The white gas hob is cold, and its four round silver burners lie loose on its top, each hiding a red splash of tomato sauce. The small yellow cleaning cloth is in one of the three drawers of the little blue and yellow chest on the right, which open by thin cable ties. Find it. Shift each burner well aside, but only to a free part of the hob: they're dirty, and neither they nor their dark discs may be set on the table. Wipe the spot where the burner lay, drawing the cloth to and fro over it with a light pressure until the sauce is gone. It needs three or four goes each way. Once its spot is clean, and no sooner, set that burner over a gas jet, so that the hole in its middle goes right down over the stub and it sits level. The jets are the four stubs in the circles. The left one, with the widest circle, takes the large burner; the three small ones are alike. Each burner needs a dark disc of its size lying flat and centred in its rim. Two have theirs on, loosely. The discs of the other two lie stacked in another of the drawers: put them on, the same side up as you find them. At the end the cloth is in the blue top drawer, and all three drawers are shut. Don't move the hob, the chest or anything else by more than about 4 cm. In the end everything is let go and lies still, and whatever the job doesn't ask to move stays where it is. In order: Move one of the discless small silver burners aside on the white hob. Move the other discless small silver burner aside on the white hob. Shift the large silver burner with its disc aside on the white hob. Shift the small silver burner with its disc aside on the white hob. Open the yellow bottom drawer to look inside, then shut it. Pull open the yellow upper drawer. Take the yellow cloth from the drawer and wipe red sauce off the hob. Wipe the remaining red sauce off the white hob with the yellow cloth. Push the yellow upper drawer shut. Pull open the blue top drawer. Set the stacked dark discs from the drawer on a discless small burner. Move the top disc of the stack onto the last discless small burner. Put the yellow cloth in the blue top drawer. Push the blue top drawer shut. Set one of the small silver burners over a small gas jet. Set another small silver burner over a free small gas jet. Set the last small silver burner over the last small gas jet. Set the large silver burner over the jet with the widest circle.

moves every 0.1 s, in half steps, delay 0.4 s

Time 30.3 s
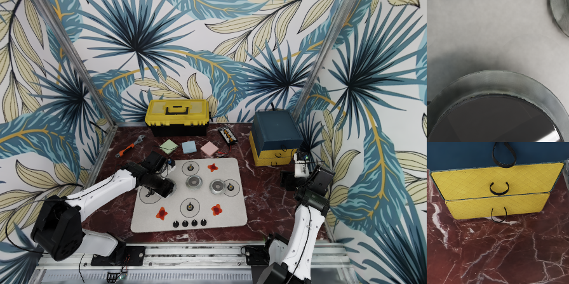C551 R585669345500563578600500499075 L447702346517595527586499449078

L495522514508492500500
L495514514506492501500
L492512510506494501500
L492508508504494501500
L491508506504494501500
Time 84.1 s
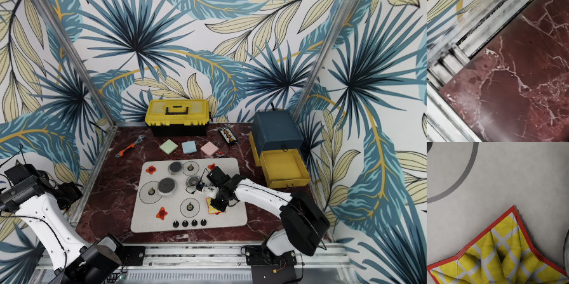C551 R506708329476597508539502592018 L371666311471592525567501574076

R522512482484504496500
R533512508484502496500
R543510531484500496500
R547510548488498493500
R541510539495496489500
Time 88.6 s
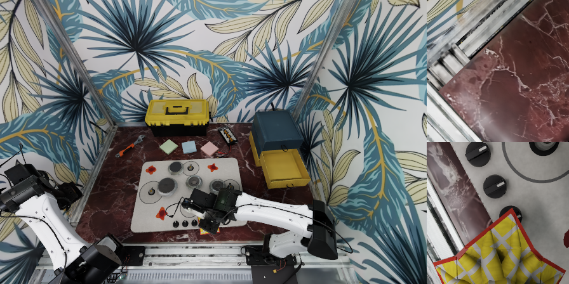C551 R498687304481598506539502592018 L371666311471592525567501574076

R504504516
R512508530
R522514554
R528520571
R535538582500492500500
R537556584498488500500
R526576557496486499500
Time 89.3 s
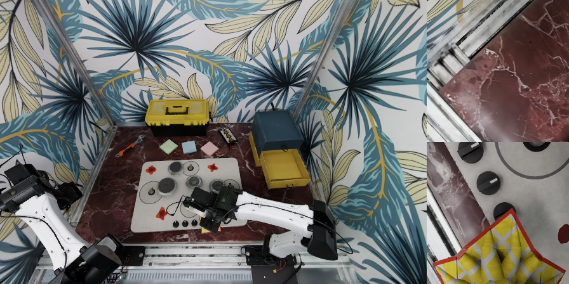C551 R500687306482598507541501591018 L371666311471592525567501574076

R512586530496484499500
R495584505496484501500
R491580498497488505500
R492564500497492505500
R492550500497494505500
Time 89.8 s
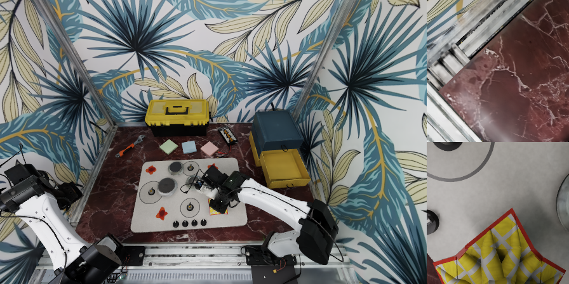C551 R508694323484598510545499589018 L371666311471592525567501574076

R492540500497494505500
R495540497497496505500
R501536494494496501500
R502530493494496501500
R502522493494496499500
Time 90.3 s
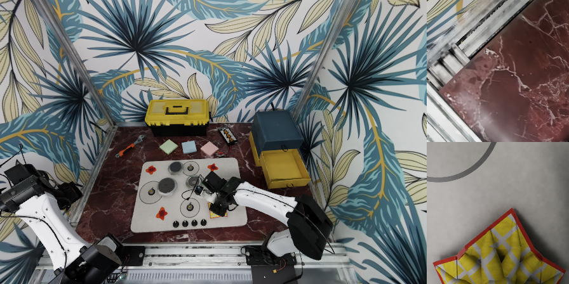C551 R507704324483598509541499591018 L371666311471592525567501574076

R504520491494496499500
R508522490494496499500
R508522490494496499500
R508518490494498499500
R504512493
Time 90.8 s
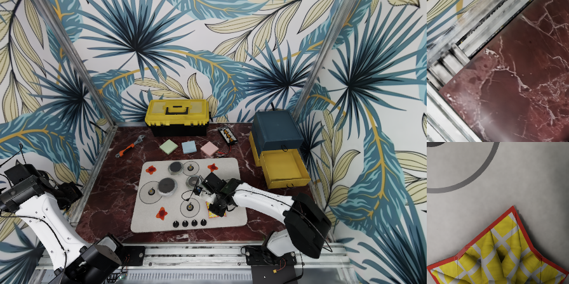C551 R506707325482598510540498592018 L371666311471592525567501574076

R506512492
R506512492
R506512492
R506512492
R506512492
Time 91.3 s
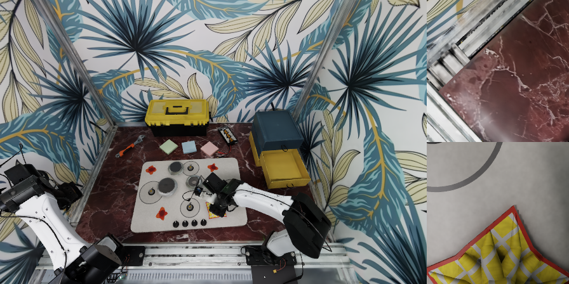C551 R506708324480598508539500592018 L371666311471592525567501574076

R506512492
R506512492
R506512492
R507512494
R507512494
R507512494
R502512481
R496512468
R494512458
R487512448495500495500
R495512456493502496500
R504512466492504494500
R517512492489502497500
R527512516489502497500
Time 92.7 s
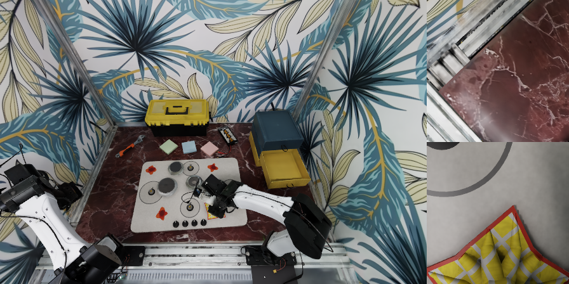C551 R504708323479597510538499592018 L371666311471592525567501574076

R537512540489500497500
R543510557492500494500
R539510548500498490500
R531510525501498487500
R512512483501496487500
